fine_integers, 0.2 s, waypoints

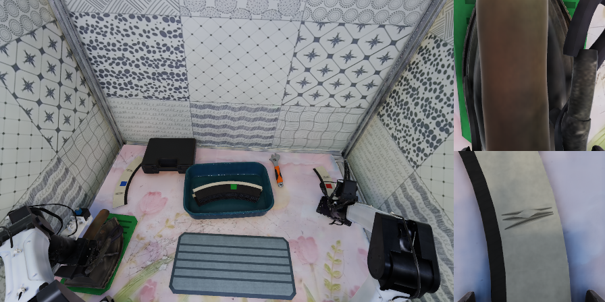R 404 -411 16, 45 -22 -87, -44 -90 0, 78. L 163 444 115, 21 -4 -98, -4 -100 3, 78. Camera -55 14 820, 69 1 -72, 4 -100 2
40392,-41146,1646,28476,-6630,7637,7850,16308,44374,11529,30908,-495,3238,7788

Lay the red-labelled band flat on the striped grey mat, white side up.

40660,-41248,931,28538,-6404,7854,7862,16752,44825,11111,31020,-410,3532,7818
